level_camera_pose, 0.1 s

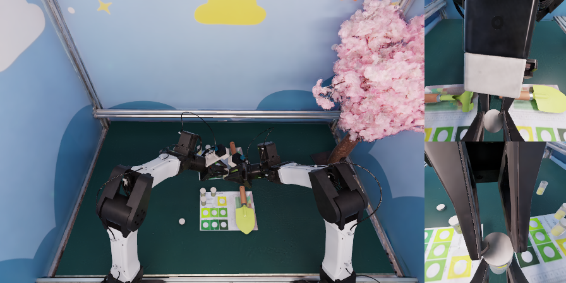R 70 810 510, -91 41 8, 9 -1 100, 19. L 56 764 509, 88 46 8, 9 0 -100, 22. Camera 895, 1 76 65, 100 -1 0
R517703378409541508509499600019 L514691377588546508509500400022

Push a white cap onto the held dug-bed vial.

R517703378409541508509499600007 L514692377588547508509500400008
